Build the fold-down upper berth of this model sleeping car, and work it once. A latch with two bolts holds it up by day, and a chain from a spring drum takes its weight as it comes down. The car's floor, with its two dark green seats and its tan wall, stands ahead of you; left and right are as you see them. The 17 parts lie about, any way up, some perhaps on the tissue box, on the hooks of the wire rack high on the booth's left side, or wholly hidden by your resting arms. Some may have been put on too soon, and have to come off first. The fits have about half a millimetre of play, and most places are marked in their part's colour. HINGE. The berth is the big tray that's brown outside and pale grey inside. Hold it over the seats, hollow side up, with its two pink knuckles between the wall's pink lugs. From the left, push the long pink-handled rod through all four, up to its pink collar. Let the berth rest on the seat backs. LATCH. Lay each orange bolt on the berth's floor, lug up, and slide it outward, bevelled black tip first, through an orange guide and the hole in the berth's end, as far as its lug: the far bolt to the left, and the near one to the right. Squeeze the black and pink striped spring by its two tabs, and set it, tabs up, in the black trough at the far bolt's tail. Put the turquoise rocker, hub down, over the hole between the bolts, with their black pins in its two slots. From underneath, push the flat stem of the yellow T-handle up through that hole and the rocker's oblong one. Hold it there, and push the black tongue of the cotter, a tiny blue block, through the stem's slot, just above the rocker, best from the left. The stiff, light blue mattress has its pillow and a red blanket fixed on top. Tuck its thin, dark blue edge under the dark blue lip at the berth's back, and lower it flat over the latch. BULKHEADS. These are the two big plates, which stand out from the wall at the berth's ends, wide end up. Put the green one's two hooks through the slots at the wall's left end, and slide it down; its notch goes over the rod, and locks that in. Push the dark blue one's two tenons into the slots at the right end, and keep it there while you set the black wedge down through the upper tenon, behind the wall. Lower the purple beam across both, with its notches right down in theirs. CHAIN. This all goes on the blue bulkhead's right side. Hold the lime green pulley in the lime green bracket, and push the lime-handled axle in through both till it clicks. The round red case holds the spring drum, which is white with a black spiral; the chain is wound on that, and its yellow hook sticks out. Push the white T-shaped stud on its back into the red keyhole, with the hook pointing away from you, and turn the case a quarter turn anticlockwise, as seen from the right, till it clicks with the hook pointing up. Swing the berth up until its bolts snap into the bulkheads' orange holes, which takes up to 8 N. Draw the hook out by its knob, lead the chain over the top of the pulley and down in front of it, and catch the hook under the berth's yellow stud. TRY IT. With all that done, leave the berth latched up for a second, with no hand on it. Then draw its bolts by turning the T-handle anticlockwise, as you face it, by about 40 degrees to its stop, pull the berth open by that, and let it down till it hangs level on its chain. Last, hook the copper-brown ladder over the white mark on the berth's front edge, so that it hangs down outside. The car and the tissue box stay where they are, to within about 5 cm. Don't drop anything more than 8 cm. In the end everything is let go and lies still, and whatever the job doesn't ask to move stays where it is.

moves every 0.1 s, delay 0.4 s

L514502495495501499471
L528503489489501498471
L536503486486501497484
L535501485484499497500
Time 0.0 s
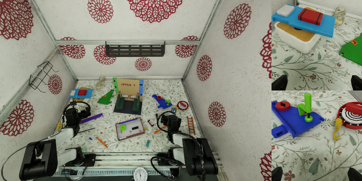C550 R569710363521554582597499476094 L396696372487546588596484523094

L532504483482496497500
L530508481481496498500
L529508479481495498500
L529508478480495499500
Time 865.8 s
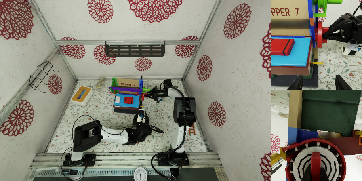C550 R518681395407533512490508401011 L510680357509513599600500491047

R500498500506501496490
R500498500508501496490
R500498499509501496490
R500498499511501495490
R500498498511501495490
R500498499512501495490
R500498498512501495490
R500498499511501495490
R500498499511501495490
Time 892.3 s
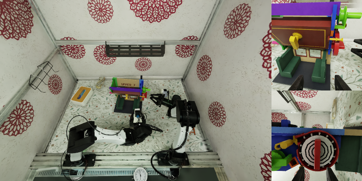C550 R529679391410499543499600500030 L501673355495508600600501505045

R502494501467496506500 L501498500
R501492500468496506500 L501498500
R501490499468496506500 L501498500
R501489497468496506500 L501498500
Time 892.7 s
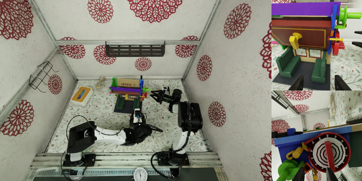C550 R529674394409505541496598478030 L501673355495508600600500505045

R501489496468496506500 L500498500
R501489495468495506500
R501490495469495506500
R501492494468495506500
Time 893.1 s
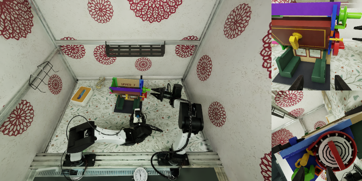C550 R530671397407511536492588452030 L501673355495508600600500505045

R501499494467495507500
R501503493465495507500
R501502492465495508500
R500502490473496507500
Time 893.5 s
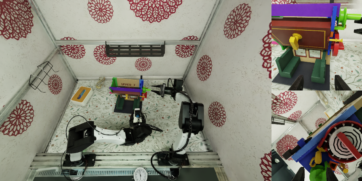C550 R530664399406515530490573432030 L501673355495508600600500505045

R499503487481497506500
R499505486487498505500
R500503490492498504500
R500501493495498504500
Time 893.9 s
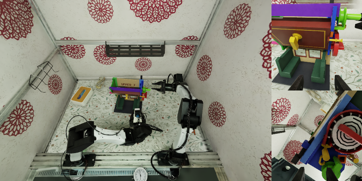C550 R531662402404519523491553415030 L501673355495508600600500505045

R500500495497498504500
R500500497498499503500
hold
hold
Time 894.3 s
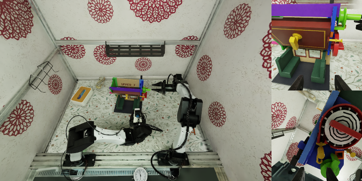C550 R530663399404520519491543410030 L501673355495508600600499505045

hold
hold
hold
hold
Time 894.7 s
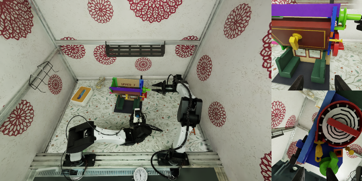C550 R530663398403518518491541409030 L501673355495508600600499505045

hold
hold
hold
hold
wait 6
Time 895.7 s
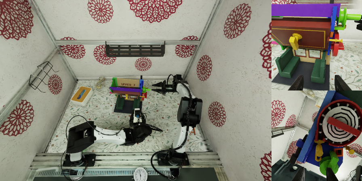C550 R530662398403517518491541409030 L501673355495508600600499505045

hold
R492503500
R486505501500499500500
R483503501
R481494503505498499500
R482491502506499499500
R485489502506499498500
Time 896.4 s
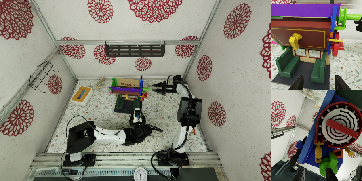C550 R530665398403517518490539408030 L501673355495508600600499505045

R488487502506500498500
R489486503506500498500
R488488502506501498500
R487489501505500498500
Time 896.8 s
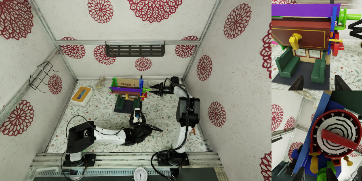C550 R526668399403516516490536407030 L501673355495508600600499505045

R488489501505500497500
R491487502506501497500
R494488502506501497500
R495488501506501498500
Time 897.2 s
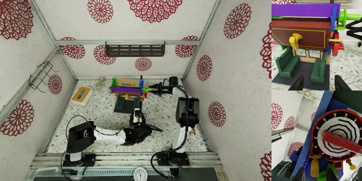C550 R524668399402515516491537407030 L501673355495508600600499505045

R495488500505501498500
R495488500505501498500
R496489500505500498500
R498493500503500499500
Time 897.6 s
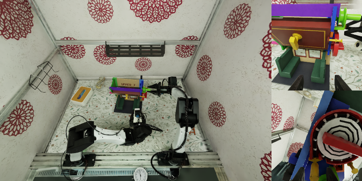C550 R522668400403516516491537408030 L501673355495508600600499505045

R500498501
hold
hold
hold
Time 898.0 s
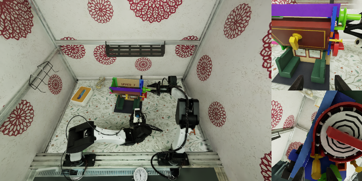C550 R521666399403516517491540409030 L501673355495508600600499505045

R500499501501500500495
R500499501501500500495
R500499501501500500495
R500499501501500500495
R500499501501500500495
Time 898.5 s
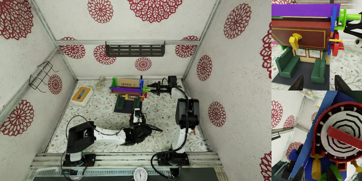C550 R521666399403517517491540409029 L501673355495508600600499505045

R500499500501500500495
R500500500500500500495
R500500500500500500495
R500500500500500500495
